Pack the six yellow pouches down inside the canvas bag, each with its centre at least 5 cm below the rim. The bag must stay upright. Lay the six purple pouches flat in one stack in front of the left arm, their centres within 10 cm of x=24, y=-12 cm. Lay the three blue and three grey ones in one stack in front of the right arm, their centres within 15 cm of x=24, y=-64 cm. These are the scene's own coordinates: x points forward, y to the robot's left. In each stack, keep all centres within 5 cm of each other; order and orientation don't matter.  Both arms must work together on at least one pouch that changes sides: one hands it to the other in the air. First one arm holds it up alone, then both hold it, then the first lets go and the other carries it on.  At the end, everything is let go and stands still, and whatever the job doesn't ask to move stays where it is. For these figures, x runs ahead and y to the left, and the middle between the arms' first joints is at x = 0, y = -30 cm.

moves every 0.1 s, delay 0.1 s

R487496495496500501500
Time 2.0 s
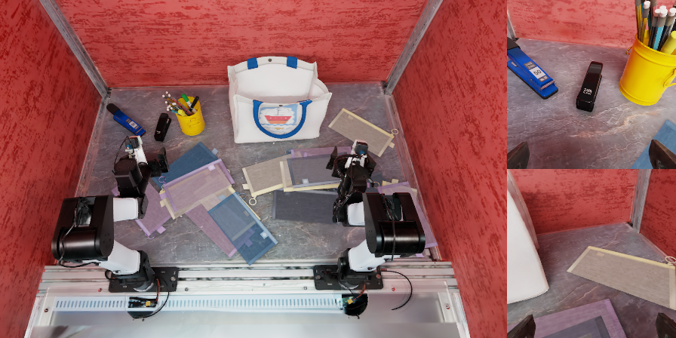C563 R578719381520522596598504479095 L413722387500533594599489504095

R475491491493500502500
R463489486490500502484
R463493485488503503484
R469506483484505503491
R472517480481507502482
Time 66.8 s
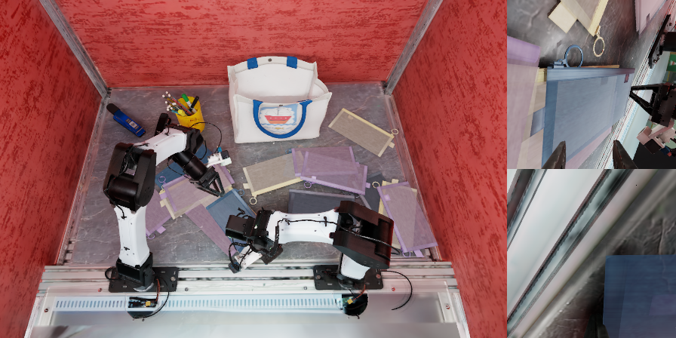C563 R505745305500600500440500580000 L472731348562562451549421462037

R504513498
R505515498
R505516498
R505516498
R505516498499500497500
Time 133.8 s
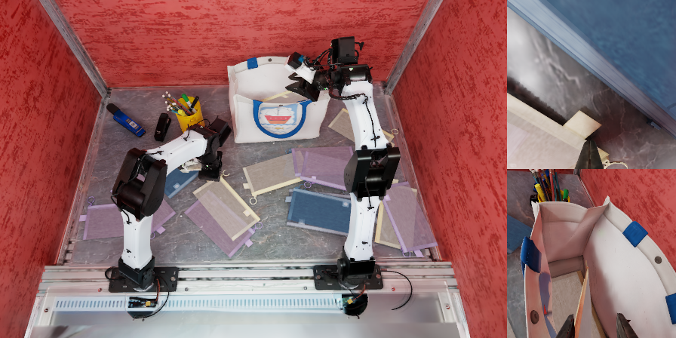C563 R529678416427553542533473591033 L464743371500600500509500600000

R496498465509494496500 L501498500
R490502469513493496500 L501501500
R488504473516493495500 L500503500
R488511465516493494500 L500505500
R491501477515495495500 L500504500
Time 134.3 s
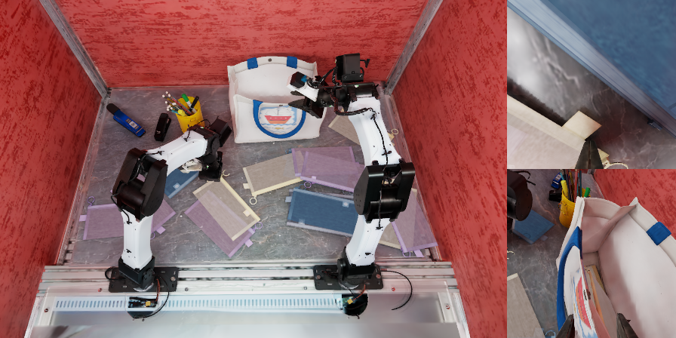C563 R526683399425554539524468592033 L465744371501600500509500600000

R492498479518496494500 L500507500
R493502479519497493500 L499509499
R491513469517496492500 L499512498
R494506479515497493500 L499511498
R494504481516498494500 L499511497
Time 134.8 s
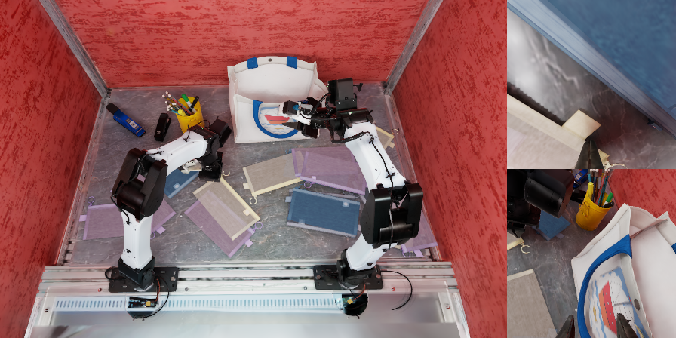C563 R521687386425553540515456588033 L465744371501600501509499600000

R494507479517498493500 L498511497
R491516469517497492500 L498511497
R493508480515498494500 L498511497
R494506482516498494500 L498511497
R494508482516499494500 L498511497
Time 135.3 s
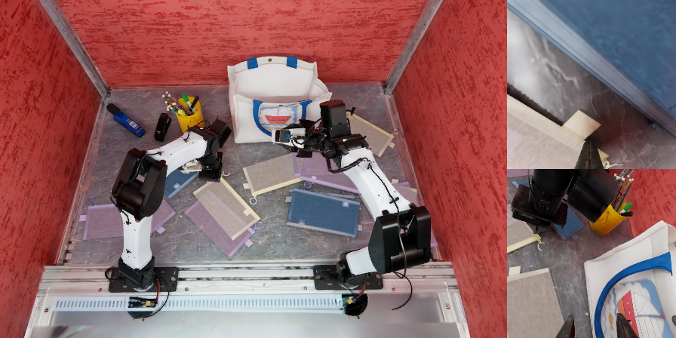C563 R517691375425551542508444582033 L465744371501600501509499600000

R491516471516497493500 L498511497
R494510480514499494500 L498510497
R495508483515499494500 L498511497
R494510482516499494500 L498511497
R491518472516498493500 L498511497
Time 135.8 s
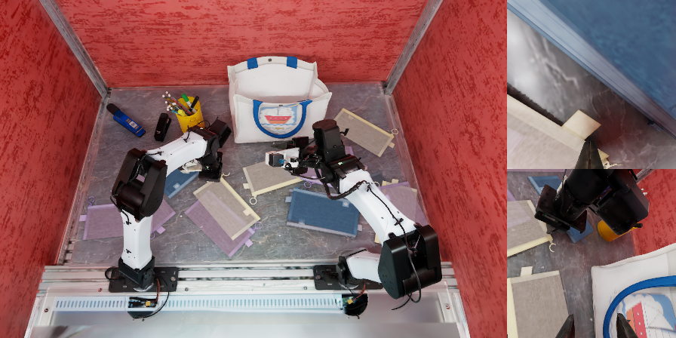C563 R512697363425550543500434576033 L465744371501600501509499600000

R494512481514500494500 L498511497
R495509484515500495505 L498510497
R494510484516501495505 L498510497
R492517474517499494500 L498511497
R496512483514500495500 L498511497
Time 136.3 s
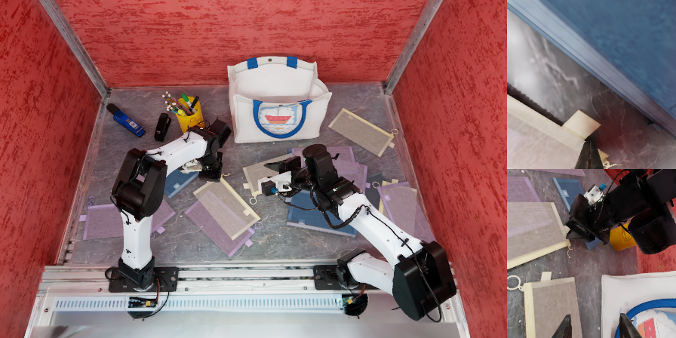C563 R506704349425550543490426567037 L465744371501600501509499600000

R496510487515501496500 L498511497
R494511485516502496500 L498510497
R491518475516500495500 L498510497
R496511485514501496500 L498511497
R498509490515503497500 L498510497
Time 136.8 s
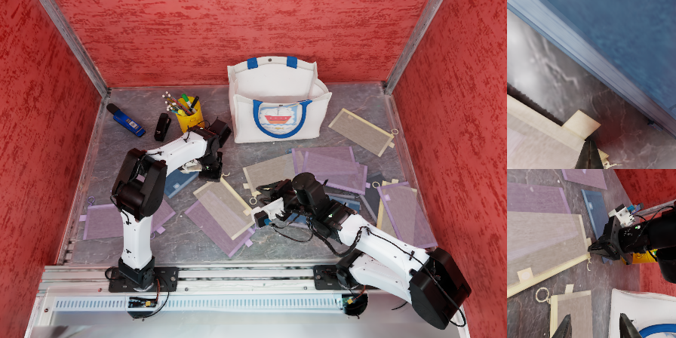C563 R501711336424549542480420557037 L465744371501600501509499600000

R495510488516503497500 L498510497
R492517477517501496500 L498511497
R496511487514502497500 L498511497
R498509491515504498500 L498511497
R496509491516504499500 L498510497
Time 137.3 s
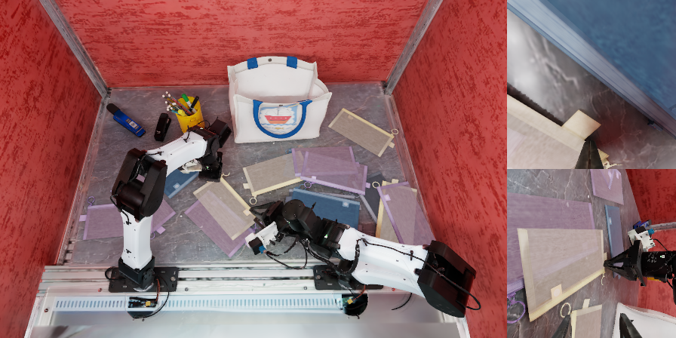C563 R498718327425549545473416546037 L465744371501600501509499600000

R492516480517502498500 L498511497
R496513489513503498500 L498511497
R498510495514505500500 L498511497
R498506499514505502500 L498510497
R497510494513504501500 L498511497
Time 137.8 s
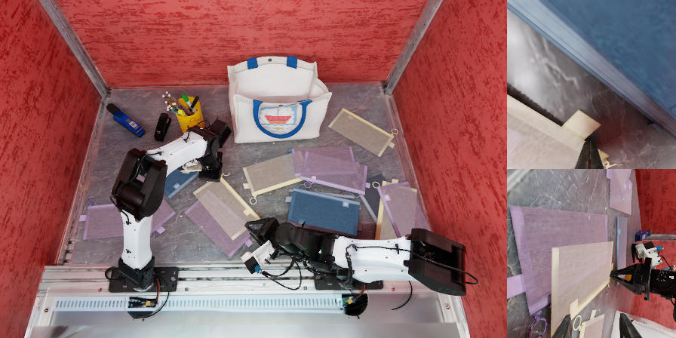C563 R494727317425548546465413535037 L465744371501600501509499600000

R498508494512503501500 L498510497
R498501499511504503500 L498511497
R499498501510505504500 L498511497
R501495505508505504500 L498511497
R501495509507505504500 L498511497
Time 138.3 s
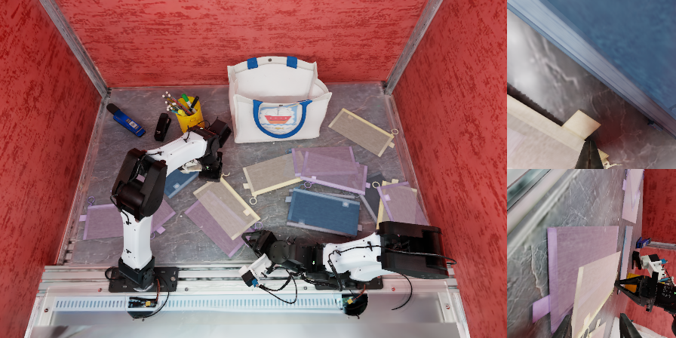C563 R491732312425547547462412527037 L465744371501600501509499600000

R501495513506505503500 L498510497
R500499514505505502500 L498510497
R501497512505504502500 L498510497
R499496513504504503500 L498511497
R497494512504504504500 L498511497
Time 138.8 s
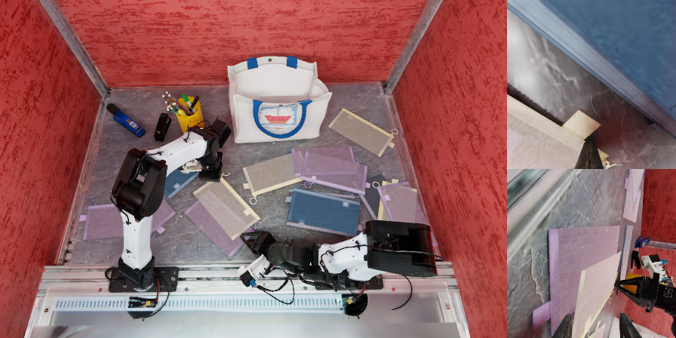C563 R491733313426546549462411526037 L465744371501600501509499600000

R497494511504503503500 L498511497
R497492509504503503500 L498511497
R497489509504503504500 L498510497
R498489508504503504500 L498511497
R500492508504503503500 L498511497
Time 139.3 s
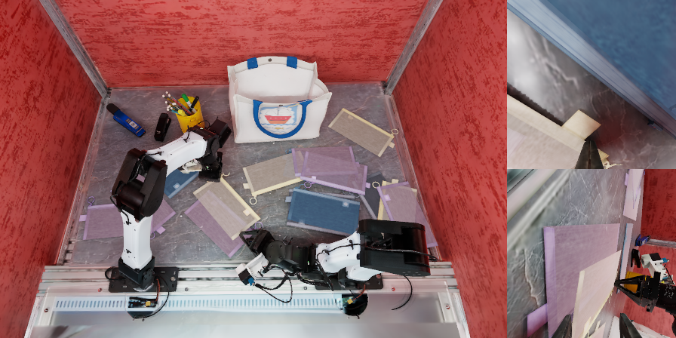C563 R490734314426545550463411526037 L465744371501600501509499600000

R500492508504503503500 L498510497
R500494507503502502500 L498510497
R501496505502502501500 L498511497
R502498503 L498511497
R502499501 L498511497
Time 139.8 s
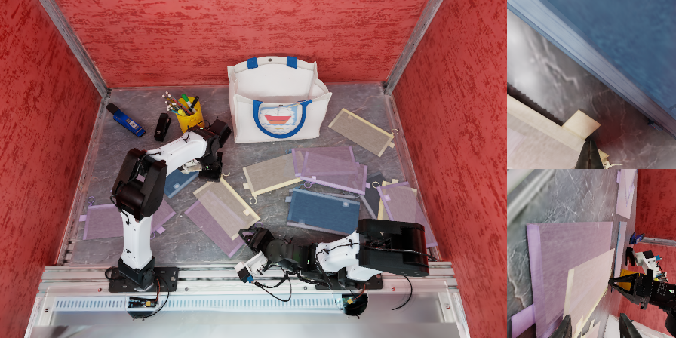C563 R489732316426543552465410524037 L465744371501600501509499600000

L498510497
L498511497
L498511497
L498511497
R502515500500501501500 L498511497
R505531501 L498511497
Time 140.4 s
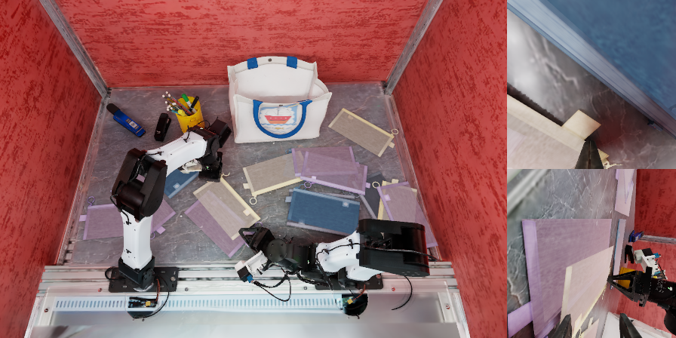C563 R489732316426541553467409524037 L465744371501600501509499600000

R507535501 L498511497
R503520502 L498511497
R499507503500501503500 L498511497
R500509502 L498511497
R500509502 L498511497
